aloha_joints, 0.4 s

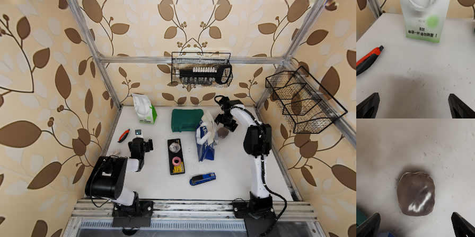R joints 10 135 121 -71 8 49, 476 -237 77, 11 -11 -99, -63 -78 1, 94. L joints -6 88 21 35 -12 -6, 367 311 73, 85 14 -51, 16 -99 -2, 94. Camera -117 71 888, 64 1 -77, 1 -100 -1
[-0.099, 1.528, 0.367, 0.618, -0.217, -0.110, 1.00, 0.182, 2.348, 2.108, -1.235, 0.133, 0.863, 1.00]

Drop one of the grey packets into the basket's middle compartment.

[-0.099, 1.528, 0.367, 0.618, -0.217, -0.110, 1.00, 0.175, 2.341, 1.958, -1.072, 0.129, 0.729, 1.00]
